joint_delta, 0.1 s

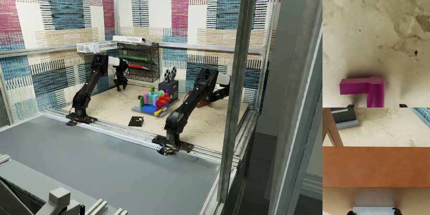R joints -14 149 132 -60 -60 -78, 551 -296 60, 30 81 -50, 94 -35 1, 38. L joints 10 145 131 -59 -7 -46, 547 425 21, 25 18 -95, 82 -56 11, 40. Camera -864 -705 576, 82 44 -37, 47 -88 0

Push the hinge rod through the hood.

R499504500501497500486 L504501495514504501501
